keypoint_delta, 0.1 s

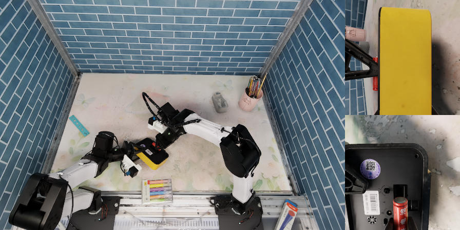R -48 832 338, -51 83 -20, 57 51 65, 13. L -126 846 314, 83 48 28, -35 84 -42, 41. Camera 909, 2 85 52, 100 -2 0

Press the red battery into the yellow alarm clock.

R495508497503503503497497496 L500500500514466517486534483
